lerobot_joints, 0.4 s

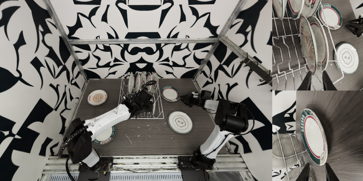R joints -20 115 62 1 -47 48, 459 -341 57, 64 54 -54, -42 -34 -84, 25. L joints -47 95 77 -28 -4 -36, 313 -29 182, 49 -46 -74, -28 -89 36, 18. Camera -53 68 803, 63 -1 -78, -1 -100 1
{"right_j1.pos": -19.5, "right_j2.pos": 114.7, "right_j3.pos": 61.8, "right_j4.pos": 0.6, "right_j5.pos": -47.2, "right_j6.pos": 48.0, "right_grip.pos": 28, "left_j1.pos": -46.6, "left_j2.pos": 95.4, "left_j3.pos": 76.8, "left_j4.pos": -27.8, "left_j5.pos": -3.6, "left_j6.pos": -36.0, "left_grip.pos": 20}

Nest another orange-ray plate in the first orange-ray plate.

{"right_j1.pos": -19.5, "right_j2.pos": 114.7, "right_j3.pos": 61.8, "right_j4.pos": 0.6, "right_j5.pos": -47.2, "right_j6.pos": 48.1, "right_grip.pos": 29, "left_j1.pos": -45.6, "left_j2.pos": 100.2, "left_j3.pos": 78.4, "left_j4.pos": -24.9, "left_j5.pos": -3.0, "left_j6.pos": -34.4, "left_grip.pos": 20}
